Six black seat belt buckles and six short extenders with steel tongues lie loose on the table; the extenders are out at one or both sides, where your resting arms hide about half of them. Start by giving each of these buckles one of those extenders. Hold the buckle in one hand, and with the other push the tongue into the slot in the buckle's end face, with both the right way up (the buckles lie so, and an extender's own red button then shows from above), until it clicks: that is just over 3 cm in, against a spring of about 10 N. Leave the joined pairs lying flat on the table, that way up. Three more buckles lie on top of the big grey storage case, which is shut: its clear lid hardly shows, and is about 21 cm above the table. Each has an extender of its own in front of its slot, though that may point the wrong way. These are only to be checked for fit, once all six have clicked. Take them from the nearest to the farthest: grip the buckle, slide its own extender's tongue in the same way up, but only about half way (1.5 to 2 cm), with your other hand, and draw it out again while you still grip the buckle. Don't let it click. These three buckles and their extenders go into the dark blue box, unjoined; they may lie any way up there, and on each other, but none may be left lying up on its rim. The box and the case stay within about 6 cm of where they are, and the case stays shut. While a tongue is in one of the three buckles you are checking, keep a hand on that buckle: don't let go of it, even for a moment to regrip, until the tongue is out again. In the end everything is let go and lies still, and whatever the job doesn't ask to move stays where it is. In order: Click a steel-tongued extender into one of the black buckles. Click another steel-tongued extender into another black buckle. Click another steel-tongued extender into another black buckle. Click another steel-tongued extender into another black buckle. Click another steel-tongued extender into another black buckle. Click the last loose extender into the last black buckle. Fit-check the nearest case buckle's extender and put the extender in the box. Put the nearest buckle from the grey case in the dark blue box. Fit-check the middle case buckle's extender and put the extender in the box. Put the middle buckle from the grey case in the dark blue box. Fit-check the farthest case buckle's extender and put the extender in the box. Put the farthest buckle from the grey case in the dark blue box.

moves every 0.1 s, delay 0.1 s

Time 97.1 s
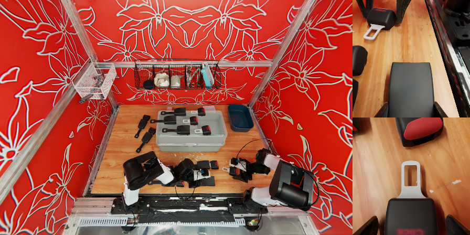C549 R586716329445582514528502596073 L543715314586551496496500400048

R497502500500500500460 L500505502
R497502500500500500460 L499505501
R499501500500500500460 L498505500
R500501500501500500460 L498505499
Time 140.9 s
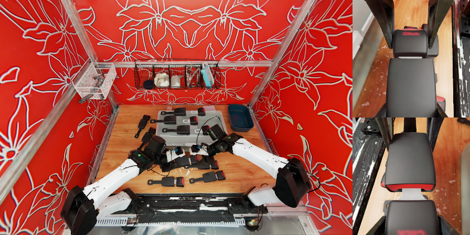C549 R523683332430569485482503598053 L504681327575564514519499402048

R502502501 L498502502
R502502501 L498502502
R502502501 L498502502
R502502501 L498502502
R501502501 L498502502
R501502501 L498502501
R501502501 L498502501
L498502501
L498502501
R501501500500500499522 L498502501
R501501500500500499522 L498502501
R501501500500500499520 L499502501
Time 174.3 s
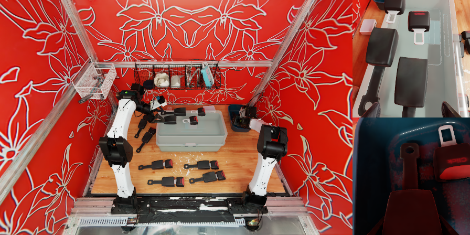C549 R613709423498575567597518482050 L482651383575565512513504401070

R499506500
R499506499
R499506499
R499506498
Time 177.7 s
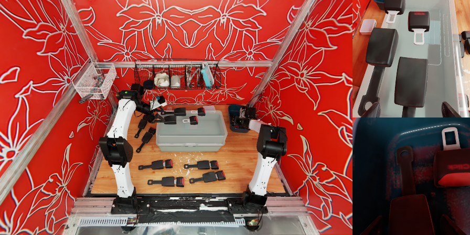C549 R613710423498575567597518482061 L482651383575565512513504401070

R500492497
R500485494
R500470488
R500455482500500500500
R493439478503493501515
R486429477506487501515
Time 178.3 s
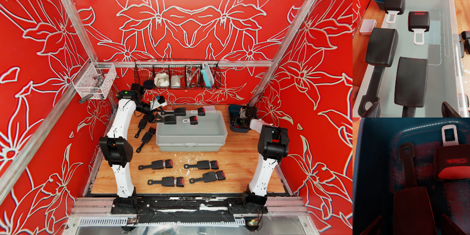C549 R612703419496575566597519484067 L482651383575565512513504401070

R476429472508477503508
R469433468508471504500
R464437465507466505500
R462437463507464505500
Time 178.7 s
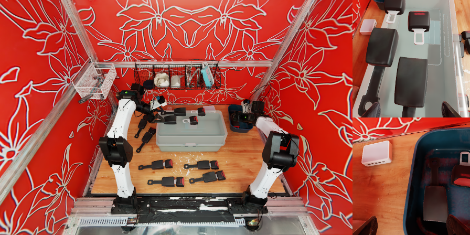C549 R602683412476569569597523511075 L482651383575565512513504401070

R460433464509462506500
R458427464511462506500
R456428463511462506500
R455432461510462505500
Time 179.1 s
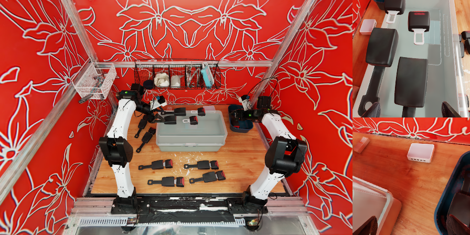C549 R590665405449561560585525547075 L482651383575565512513504401070

R451441460509462504500
R448450460508462503500
R442467462505463502500
R442480465503465501500
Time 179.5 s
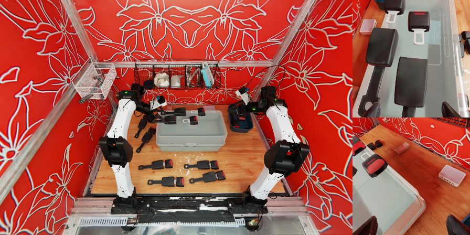C549 R575645397429554545561515578075 L482651383575565512513504401070

R441493468502467498500
R440498471503469496500
R437507475504471494500
R435514479505473492500
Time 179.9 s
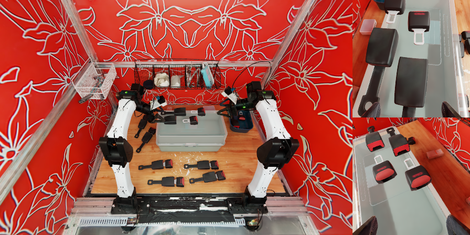C549 R553644390419555521530508595075 L482651383575565512513504401070

R439519484506476491500
R444521490507478489500
R462517495505485490500
R477513497504490491500
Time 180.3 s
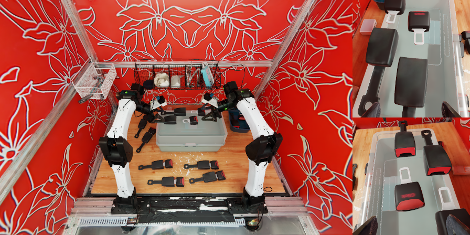C549 R530649385420560503503498600075 L482651383575565512513504401070

R495509497501497494500
R504505498499500495500
R507503499498502497500
R508502500498502497500
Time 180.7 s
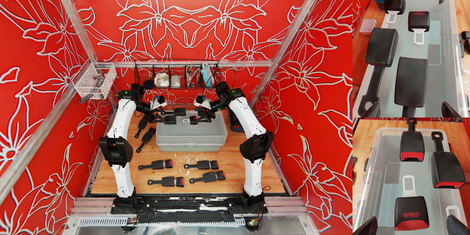C549 R527651384422563501498496600075 L482651383575565512513504401070

R508502500498502498500
R507501500498502498500
R505501500
R504500500
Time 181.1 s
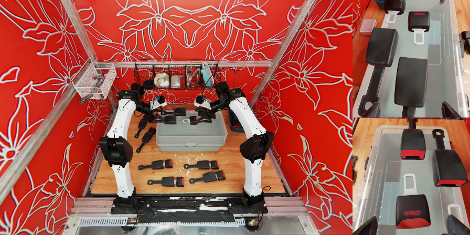C549 R527651384423564501498497600075 L482651383575565512513504401070

R504500501
R503501501
hold
hold
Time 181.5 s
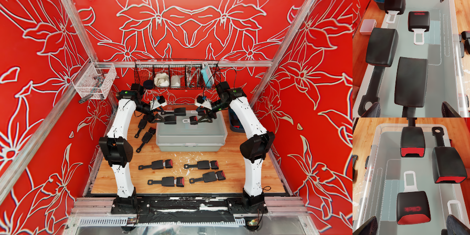C549 R529651384424565501499498600075 L482651383575565512513504401070

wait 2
R499505500500499505500 L501504502500502495500
R499510499500499510500 L502509503501503491500
R495514498500499510500 L506515504501503491500
R490504499505499509500 L511517504502503493500
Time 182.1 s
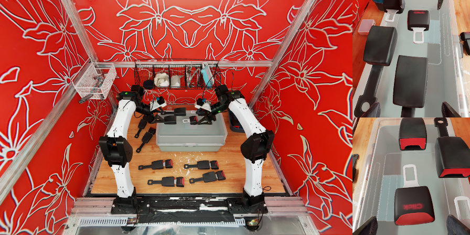C549 R529658384421562498499502600075 L481655383578562510512500401070

R486503501506500506500 L516513505505503495500
R484509501504501504500 L518511505505502496500
R483508500503500503500 L518508505505502496500
R484499499505500503500 L516505505504501496500
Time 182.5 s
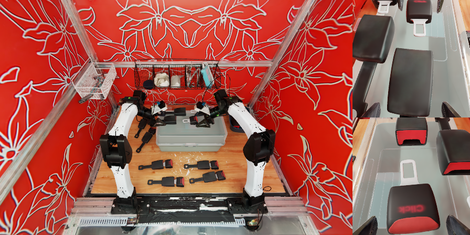C549 R526663385419559499500501600075 L484662383579561510511502401070

R489498498504500502492 L510501505503500497492
R494498497503500501492 L507497503502500497492
R496498497502500500495 L506495502502501497495
R497498498 L506495500
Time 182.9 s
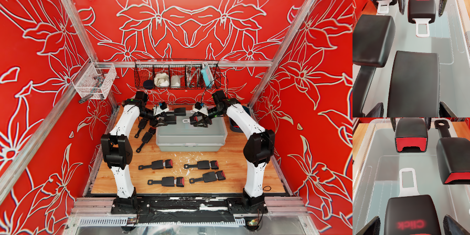C549 R524663385418557500500500600068 L486663385579560511511504401063

R497498497 L506496499
R498498497 L506496499
R498498497502500499460 L505497499500501498460
R499498497502500499460 L503498499500500499460
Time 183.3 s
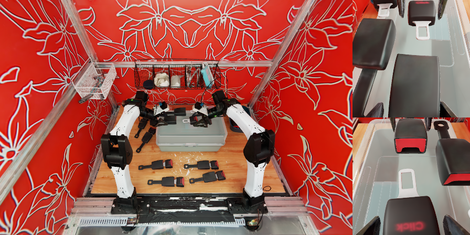C549 R524663384418557500500499600054 L487663384580559511511504401049

R500498498501500499460 L501499500500500499460
R500498499500500500460 L501498500500500500460
R500499499500500500460 L501498500500500500460
hold
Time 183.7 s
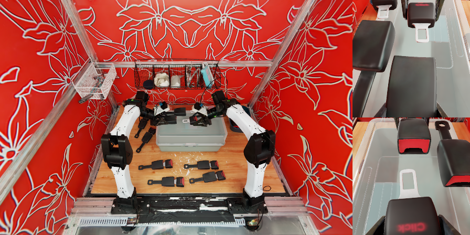C549 R524663384418558501500497600054 L487663384580559511511503401049

hold
R500488500501500501490 L501489502502500499490
R499478502503500501490 L501480503504500499490
R500466501503500501490 L502471503504500499490
R500457501503499502490 L502466502504500499490
R511462493501500503490 L507467498
R521474486499502502490 L511473493501500500490
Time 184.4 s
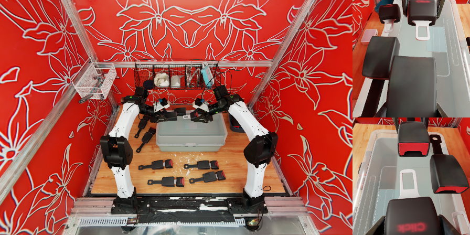C549 R524650385419558506501491600054 L488653385581557514511509401049

R536495483496504501490 L519483487
R547497484498506502490 L524489483498500500490
R534500492500505503490 L527498487498499501490
R515504498500503504490 L529507493499498501490
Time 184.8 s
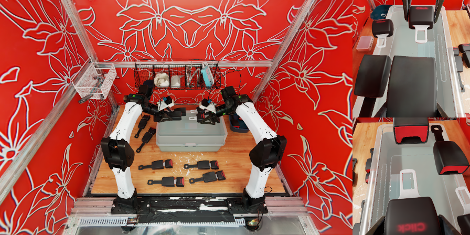C549 R537653380421561508509498600054 L496649379582557509508505400049

R496503502501500504490 L523512502500497501490
R489501503501498504490 L516513507500496502490
R490493504503498504490 L506505511502496501490
R493492504502499504490 L500500512504496501490
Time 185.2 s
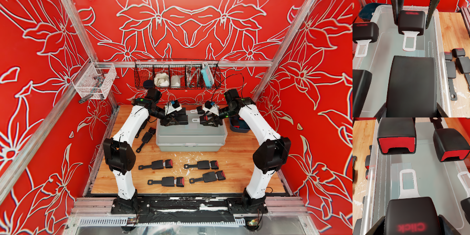C549 R536655379421561507508499600054 L503653377581558507508500400049

R496493505502500504490 L498500510504497501490
R497493505502500504490 L498500509504498501490
R497493504502500504490 L498500508504498501490
R497493503502499504490 L498500507504498501490
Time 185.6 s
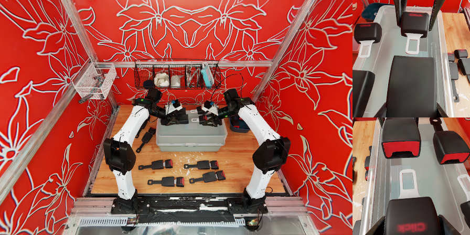C549 R536655380421560508509498600054 L503653378581558508510501400049

R497494502501499503490 L498500506503499501490
R497495501501499503490 L498499504
R498495501500499503490 L499498503
R498496501 L499498502
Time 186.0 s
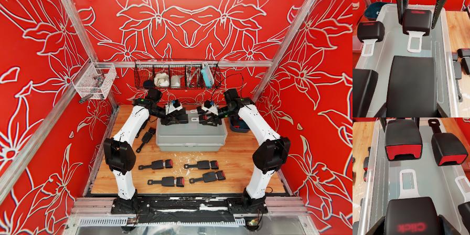C549 R536654380420559509509497600054 L503654379580559510510503401049

R499497501 L500497502
R500498501 L500497501
L500497501
R501502501 L500498501
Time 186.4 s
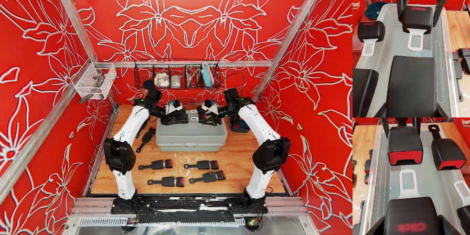C549 R535653380418557508508497600054 L503654379580559510511503401049

R500503501 L500498501
R500503500
R500503500
R501503500
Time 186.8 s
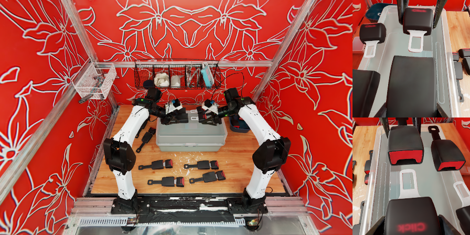C549 R535653380418557508508497600054 L503653379580559511510504401049

R501503500
R501502500
hold
hold
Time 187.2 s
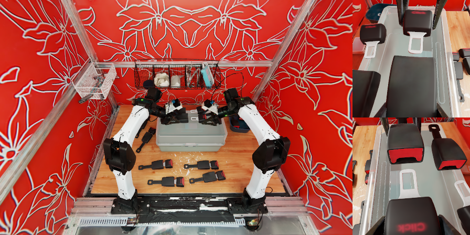C549 R535654380419558508508498600054 L503653379580559511510504401049

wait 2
R498499500
R496499501 L500500500
R494498501
R493498501500500501490
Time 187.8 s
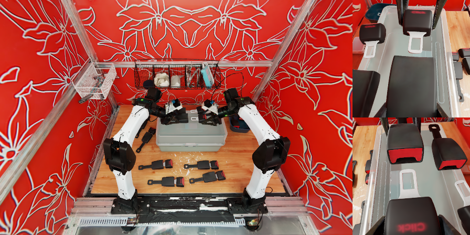C549 R535653380419557508508498600054 L503653379580559511510504401049

R492499500
R491500501 L500502501
R491500501 L500502501
R492500501 L500502501
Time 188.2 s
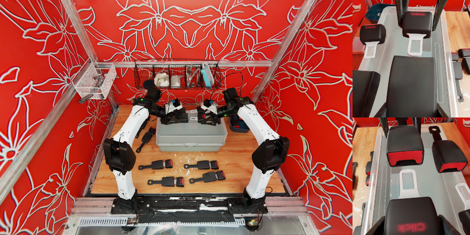C549 R533653380418557507508499600054 L503652379580559511510504401049

R493501502 L500503501
R493501502 L500502501
R493501502
R493501502
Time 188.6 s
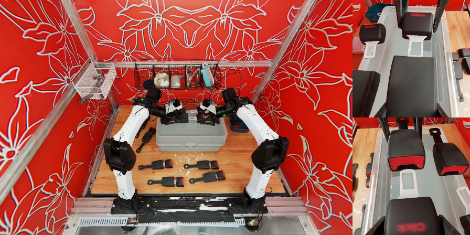C549 R532653380418557507508499600054 L503653379580559510510504401049

R493501502
R494501502
R495501502
R496501502
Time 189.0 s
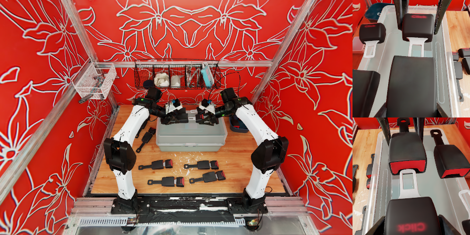C549 R531653380418557507508499600054 L503653379580559510510504401049

R497502502
R497502502
R498502502
R499502501
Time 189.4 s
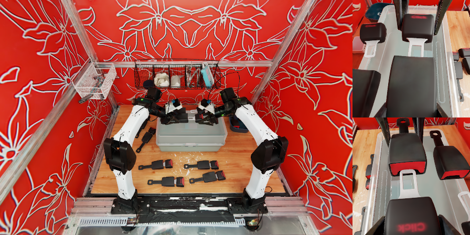C549 R530653380418557507508499600054 L503653379580559511510504401049

R499502501
R500502500
hold
R501502500
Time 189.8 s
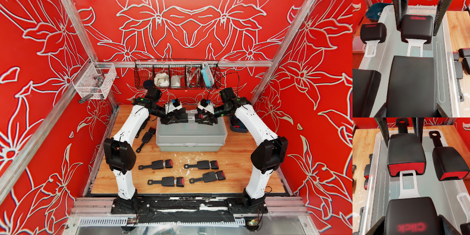C549 R530653380418557508508497600054 L503653379580559511510504401049

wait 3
R498501499
R495501499
R493501499
R492501499
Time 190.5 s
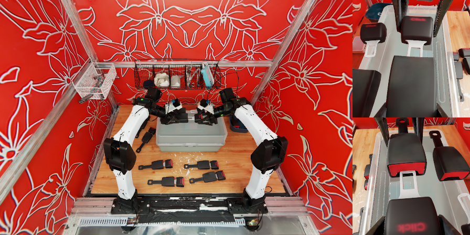C549 R529653380418557507508498600054 L503653379580559511510504401049

R493501500
R493501501
R495500501
R497500501
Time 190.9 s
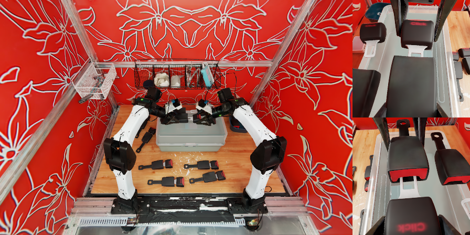C549 R527653380418557507508498600054 L503653379580559510510503401049

R498500501
hold
hold
hold
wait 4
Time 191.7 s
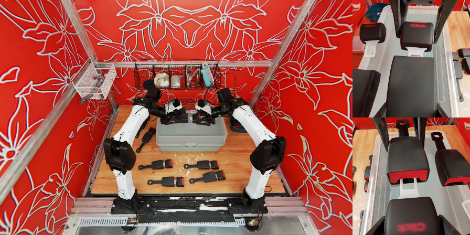C549 R526653380418557508508498600054 L503653379580559510510503401049

hold
R504499500
R508499500
R514499500
R519499500
R527499499
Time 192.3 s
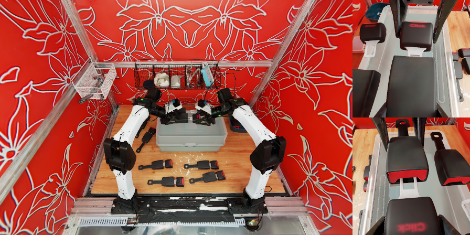C549 R528653380418557508508498600054 L503653379580559510510504401049

R532499498
R532498497
R529496494499499501490
R538488492499507502490 L508500497
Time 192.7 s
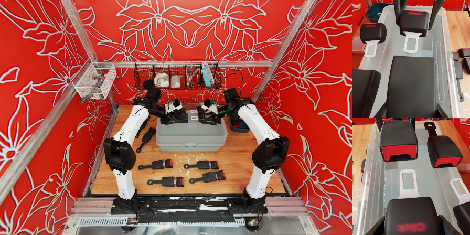C549 R538655382419558510510498599053 L503653379580559510510504401049

R549480491498515502490 L516499494
R562471488498524503490 L532498488500499501490
R567460487500530503490 L546498482
R566462489500533502490 L552498480500497504490
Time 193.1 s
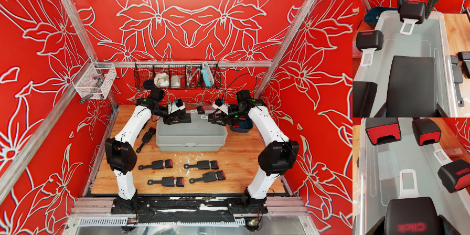C549 R555651381422558524531502595053 L512653376581558508507503400049

R564470494499535502490 L551494482501495504490
R561485503497536502490 L542496488501493504490
R561496509497537502490 L536498494502492503490
R558505518498537502490 L521507502503492502490
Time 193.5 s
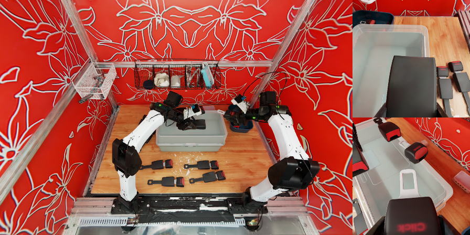C549 R575645381434557549562505578053 L529653367579561505505501400049

R558509523500538502490 L511516508503492502490
R555514530502538502490 L502520510503493502490
R555518536504539502490 L498518509502494502490
R555521540504539500490 L498506509504495501490
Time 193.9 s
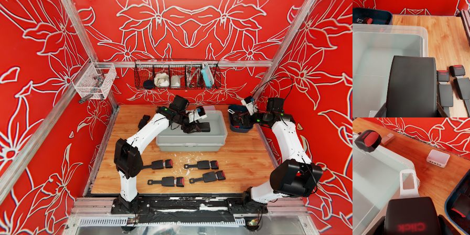C549 R590656388453560565585512551053 L532659367578562506507500400049

R556521542504539499490 L498499508505495500490
R558524543501537496490 L498497507504496500490
R559533542497536495490 L497499506503496501490
R558540537491532492490 L496498505503496501490
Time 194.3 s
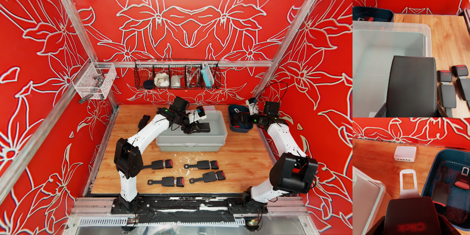C549 R603668399477564574597512519053 L533660368579561507508502400049

R557541533486529489490 L497498505503496501490
R556538530483525486490 L497503504503497501490
R555537525479523485490 L497505502502498500490
R545538516480518486490 L498505501
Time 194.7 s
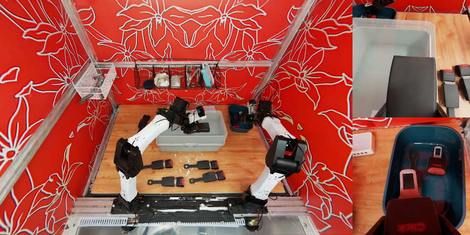C549 R618685410500578563600504494053 L532662369578562509510503401049

R537539509482515488490 L499503501
R524529501487510492490 L499500500502499500518
R516517500493506494490 L499500500501499500518
R511502500498504495490 L498500499501499501517
